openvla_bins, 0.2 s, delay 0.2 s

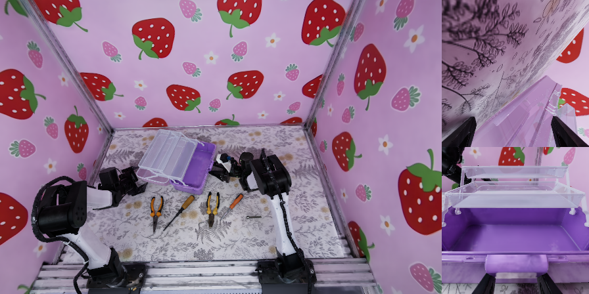R -39 102 1008, -96 -10 28, 25 -76 60, 45. L -380 138 1008, 30 -27 92, -39 -91 -14, 83. Camera 900, -3 -63 -78

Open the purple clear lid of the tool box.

130 127 128 128 128 128 183 125 134 122 128 128 129 231
